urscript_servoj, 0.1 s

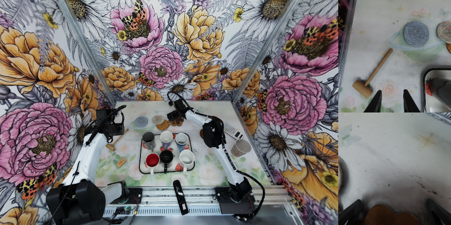R joints 28 153 129 -28 -5 -6, 569 17 14, 51 36 -78, 57 -82 0, 93. L joints 12 73 60 -44 4 6, 324 357 180, 56 4 -83, 8 -100 0, 30. Camera -65 58 794, 65 -1 -76, -1 -100 0
servoj([0.4919, 2.6672, 2.2571, -0.4955, -0.0816, -0.0998]) # right
rq_move(0) # right
servoj([0.2035, 1.2696, 1.0479, -0.7636, 0.0697, 0.1060]) # left
rq_move(172) # left

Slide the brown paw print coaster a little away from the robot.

servoj([0.4523, 2.6532, 2.3018, -0.7585, -0.1338, -0.2587]) # right
rq_move(174) # left
